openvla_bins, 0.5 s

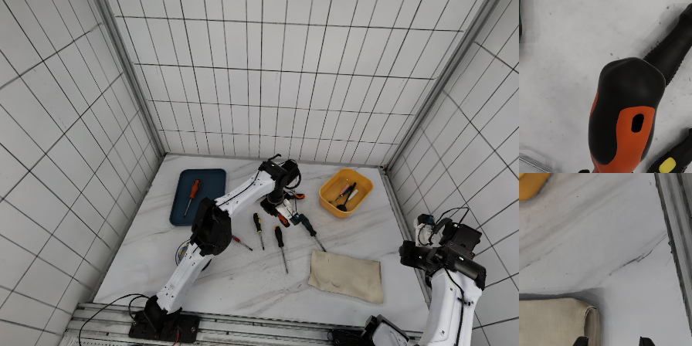R 451 239 712, 13 15 98, 97 20 -16, 30. L 68 152 903, 11 63 77, -74 57 -36, 18. Camera 857, 2 -67 -74

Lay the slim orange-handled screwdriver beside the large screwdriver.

128 128 128 128 128 128 83 90 116 136 120 77 74 0
